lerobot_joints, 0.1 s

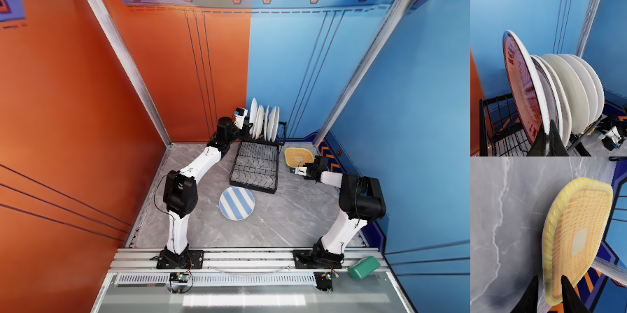R joints -12 112 60 5 -5 -96, 474 -390 39, 69 -6 -72, 72 -5 70, 27. L joints -25 120 108 10 23 -7, 546 -22 341, 68 -73 -5, -72 -68 13, 6. Camera -56 58 795, 65 0 -76, 0 -100 0
{"right_j1.pos": -11.8, "right_j2.pos": 111.6, "right_j3.pos": 60.2, "right_j4.pos": 4.9, "right_j5.pos": -4.8, "right_j6.pos": -95.6, "right_grip.pos": 28, "left_j1.pos": -25.0, "left_j2.pos": 120.3, "left_j3.pos": 107.6, "left_j4.pos": 10.2, "left_j5.pos": 23.0, "left_j6.pos": -7.4, "left_grip.pos": 6}

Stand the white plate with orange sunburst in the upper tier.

{"right_j1.pos": -11.5, "right_j2.pos": 113.3, "right_j3.pos": 61.0, "right_j4.pos": 6.7, "right_j5.pos": -4.8, "right_j6.pos": -95.2, "right_grip.pos": 29, "left_j1.pos": -25.1, "left_j2.pos": 120.8, "left_j3.pos": 105.0, "left_j4.pos": 12.1, "left_j5.pos": 21.7, "left_j6.pos": -5.3, "left_grip.pos": 0}
